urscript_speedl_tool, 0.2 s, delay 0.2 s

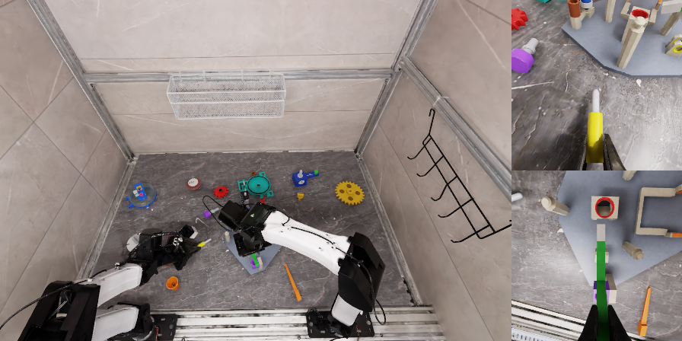R -20 760 307, -6 99 15, 94 1 33, 10. L -227 860 344, 65 60 47, 62 -6 -78, 13. Camera 896, -1 77 64, 100 1 0

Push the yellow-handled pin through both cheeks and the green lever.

speedl(in_tool([0.005, 0.009, 0.025, 0.00, 0.00, 0.00]), a=5) # right
rq_move(255) # right
speedl(in_tool([0.071, 0.118, -0.022, -0.58, 0.16, -0.26]), a=5) # left
rq_move(255) # left
